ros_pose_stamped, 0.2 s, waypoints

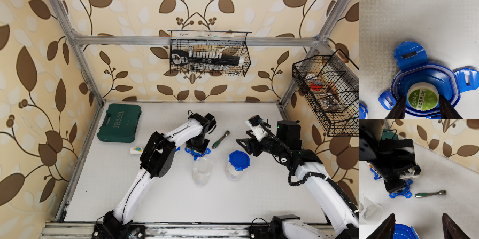R 320 -193 230, 66 55 -51, 64 -77 1, 61. L 383 -14 19, 6 -1 -100, -42 -91 -2, 46. Camera -134 67 885, 64 1 -77, 1 -100 0
right_pose: {position: {x: 0.3203, y: -0.1926, z: 0.2298}, orientation: {x: -0.817, y: -0.298, z: -0.465, w: 0.167}}
right_gripper: {position: 0.0609}
left_pose: {position: {x: 0.3826, y: -0.0141, z: 0.0187}, orientation: {x: -0.976, y: 0.214, z: -0.031, w: 0.004}}
left_gripper: {position: 0.0458}

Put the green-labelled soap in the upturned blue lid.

right_pose: {position: {x: 0.3199, y: -0.1924, z: 0.2300}, orientation: {x: -0.814, y: -0.304, z: -0.464, w: 0.172}}
right_gripper: {position: 0.0604}
left_pose: {position: {x: 0.3856, y: -0.0150, z: 0.0275}, orientation: {x: -0.975, y: 0.216, z: -0.041, w: -0.001}}
left_gripper: {position: 0.0448}
